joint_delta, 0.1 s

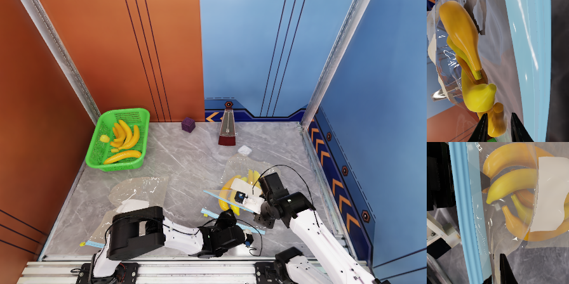R joints 21 53 41 -57 -5 -46, 180 -223 117, 31 20 -93, 89 -40 21, 7. L joints -79 122 63 12 -47 62, 208 -123 28, 81 -31 -49, -38 36 -85, 26. Camera -132 -63 880, 65 0 -76, 0 -100 0

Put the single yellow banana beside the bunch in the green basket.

R500500500500501500493 L513508501521510513474
